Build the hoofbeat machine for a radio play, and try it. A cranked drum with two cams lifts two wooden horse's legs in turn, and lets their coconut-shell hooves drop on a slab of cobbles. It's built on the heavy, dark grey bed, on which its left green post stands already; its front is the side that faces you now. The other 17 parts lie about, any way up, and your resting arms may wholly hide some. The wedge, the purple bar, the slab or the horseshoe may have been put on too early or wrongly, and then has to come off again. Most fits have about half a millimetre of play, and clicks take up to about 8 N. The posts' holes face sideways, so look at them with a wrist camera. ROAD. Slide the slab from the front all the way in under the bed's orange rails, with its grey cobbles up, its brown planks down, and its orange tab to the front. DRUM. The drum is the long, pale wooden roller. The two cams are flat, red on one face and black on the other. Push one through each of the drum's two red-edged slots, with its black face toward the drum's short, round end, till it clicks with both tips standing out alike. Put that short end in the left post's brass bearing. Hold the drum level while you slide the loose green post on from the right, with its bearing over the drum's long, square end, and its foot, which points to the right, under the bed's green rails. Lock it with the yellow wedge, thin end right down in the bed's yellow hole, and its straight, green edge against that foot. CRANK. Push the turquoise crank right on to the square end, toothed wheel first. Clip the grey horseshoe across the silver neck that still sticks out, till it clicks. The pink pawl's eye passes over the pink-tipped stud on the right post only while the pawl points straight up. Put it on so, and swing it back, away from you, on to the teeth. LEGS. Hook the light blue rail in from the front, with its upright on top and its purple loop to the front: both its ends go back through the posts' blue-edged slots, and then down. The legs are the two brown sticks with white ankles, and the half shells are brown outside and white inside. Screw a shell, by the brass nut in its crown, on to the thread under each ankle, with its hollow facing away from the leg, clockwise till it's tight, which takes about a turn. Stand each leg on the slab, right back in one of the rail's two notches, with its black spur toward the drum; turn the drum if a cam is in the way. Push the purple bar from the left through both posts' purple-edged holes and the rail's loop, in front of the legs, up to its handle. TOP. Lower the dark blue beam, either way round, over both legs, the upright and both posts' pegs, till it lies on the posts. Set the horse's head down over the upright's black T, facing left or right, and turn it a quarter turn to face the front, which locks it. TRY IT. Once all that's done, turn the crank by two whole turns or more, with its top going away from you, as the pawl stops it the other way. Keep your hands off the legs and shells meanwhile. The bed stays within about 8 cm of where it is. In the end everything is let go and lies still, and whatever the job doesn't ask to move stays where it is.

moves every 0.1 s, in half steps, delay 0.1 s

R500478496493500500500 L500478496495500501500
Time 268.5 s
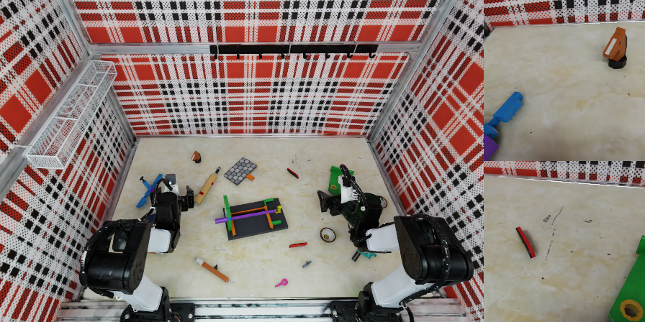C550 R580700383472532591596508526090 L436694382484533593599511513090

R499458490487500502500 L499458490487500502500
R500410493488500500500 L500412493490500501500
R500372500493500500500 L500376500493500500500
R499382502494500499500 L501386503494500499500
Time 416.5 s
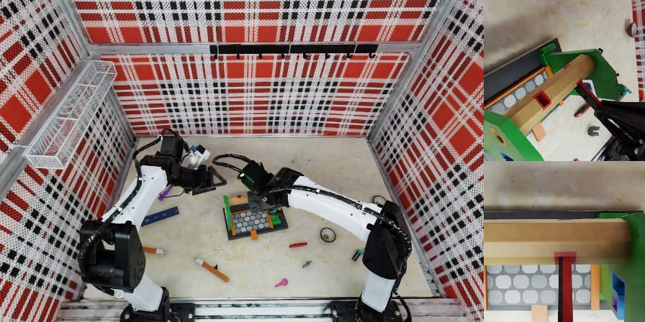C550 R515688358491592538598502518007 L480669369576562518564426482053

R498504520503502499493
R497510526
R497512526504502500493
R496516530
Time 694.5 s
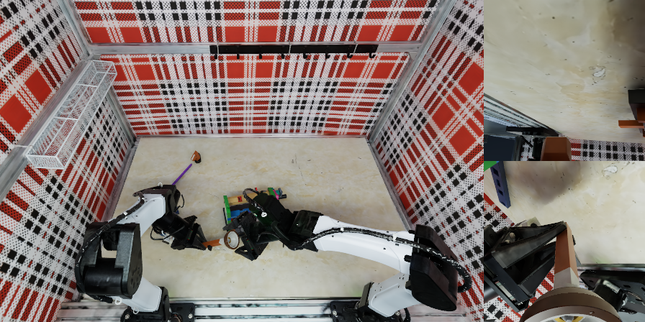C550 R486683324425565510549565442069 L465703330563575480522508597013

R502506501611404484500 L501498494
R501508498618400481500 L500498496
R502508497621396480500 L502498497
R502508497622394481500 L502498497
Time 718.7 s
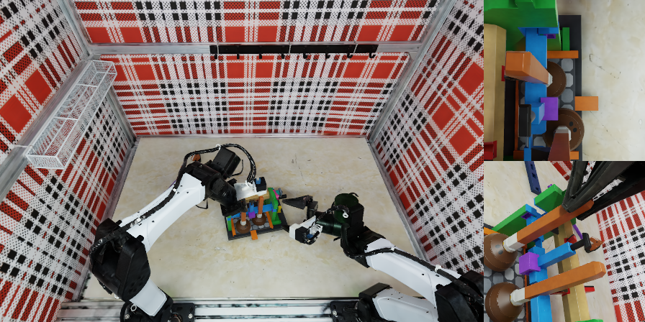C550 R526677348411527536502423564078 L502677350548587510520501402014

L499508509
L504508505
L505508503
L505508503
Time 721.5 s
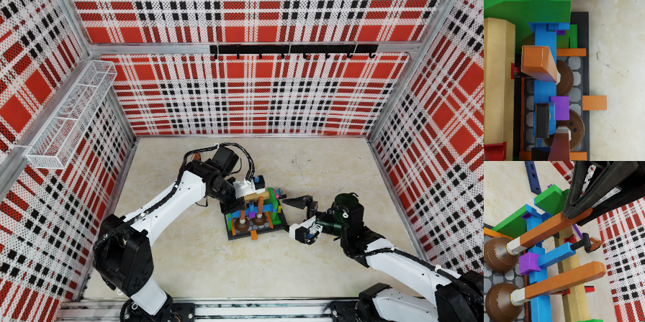C550 R526677348411527536502423564078 L501679352548587510520500402014

L501500505
L500502504
L500502504
L500502504
L500502504
hold
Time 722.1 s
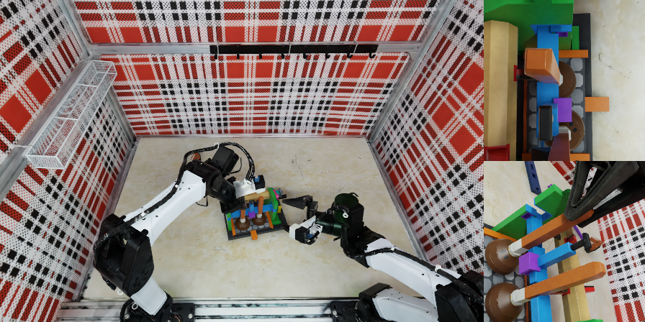C550 R526677348411527536502423564078 L501679353549587511520501402014

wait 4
L499504506
L497506510
L497508512
L497508510
L499504506
hold
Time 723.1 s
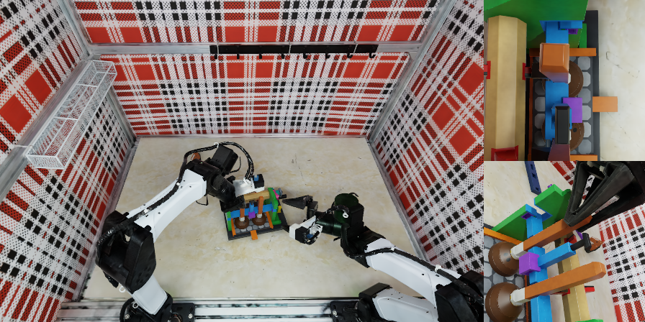C550 R526677348411527536502423564078 L501680355548587511520501402014

hold
hold
L501500498498502499524
L501500498500502500524
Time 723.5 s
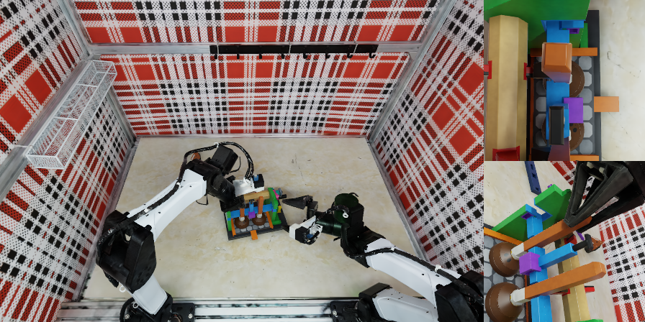C550 R526677348411527536502423564078 L501680355548587511520501402015

L501500498498500499520
hold
hold
hold
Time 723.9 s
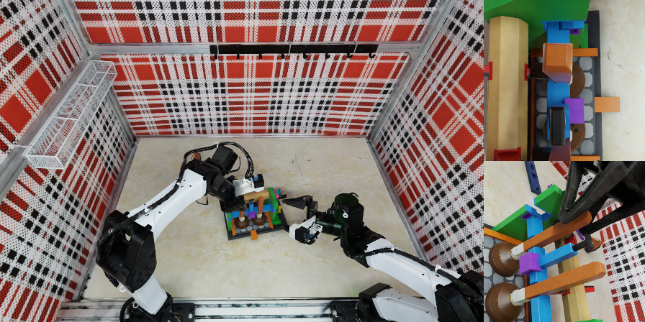C550 R526677348411527536502423564078 L501680356548587511520501402037

L486480492496500502500
L471462486
L466452487
L465450484496500502500
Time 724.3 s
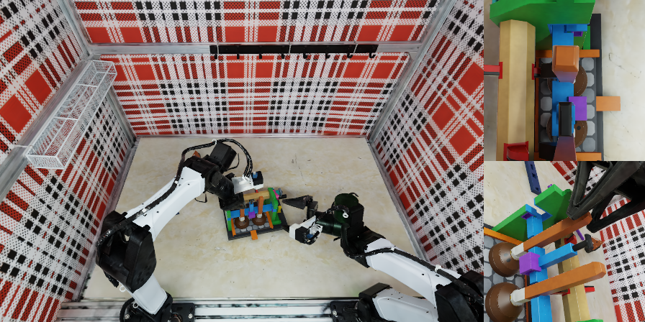C550 R526677348411527536502423564078 L499677357549587512520502402037

L475462479
L485476478
L489488475
L492492479
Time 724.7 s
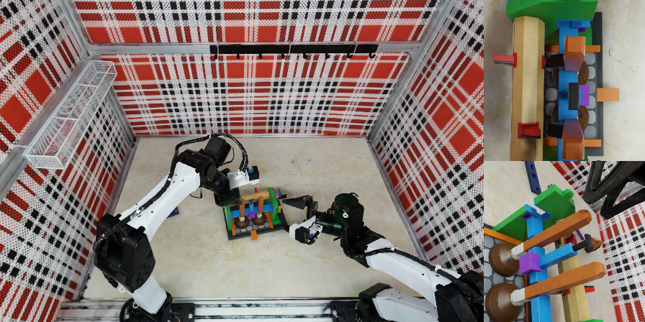C550 R526677348411527536502423564078 L497673357548587511521501402037

L492490482
L493490484
L495492485
L496494491
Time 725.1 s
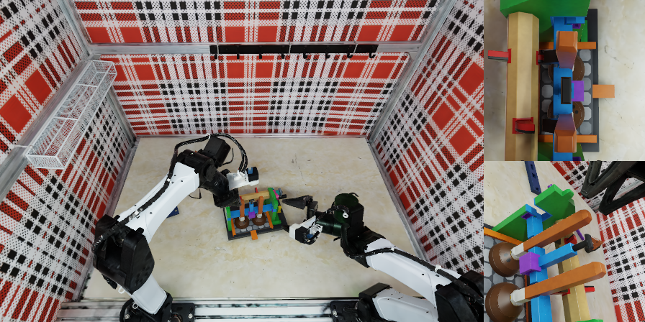C550 R526677348411527536502423564078 L496672355548587510520501402037

L499500495
L499504497
L501504498
hold
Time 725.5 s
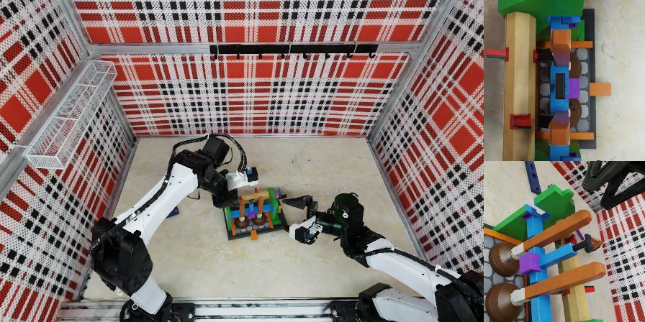C550 R526677348411527536502423564078 L496671355548587510520501402037

L500504500
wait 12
L478494506500494500507
L456484509499488502507
L422486519499478502500
L400486525500472500500
L379498533503464499500
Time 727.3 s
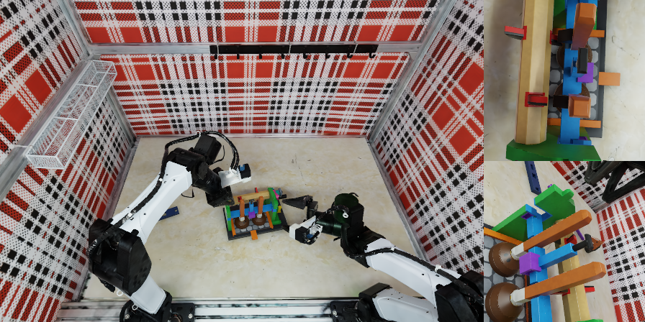C550 R526677348411527536502423564078 L486670359546587515530500405043

L366510535503460499500
L361524539502460501500
L363528547506460501500
L366534551509462501500
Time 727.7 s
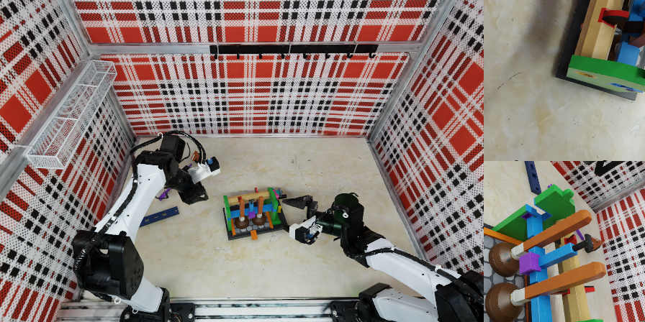C550 R526677348411527536502423564078 L465674363542588523550499413043

L366538554509460501500
L365546556509460501500
L366556558508462502500
L369568558506462501500
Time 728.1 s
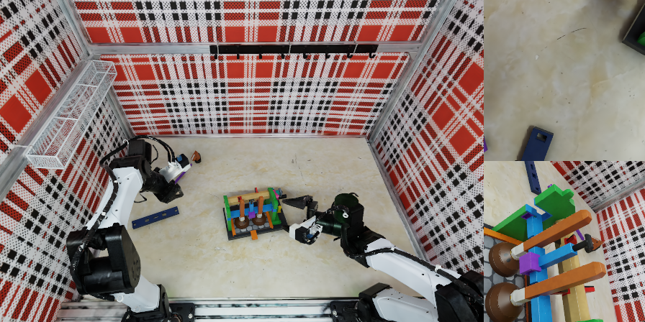C550 R526677348411527536502423564078 L442680370534588533569500428043

L370572556506462501500
L387570550506468501500
L404568546505472503500
L434560538505478503500
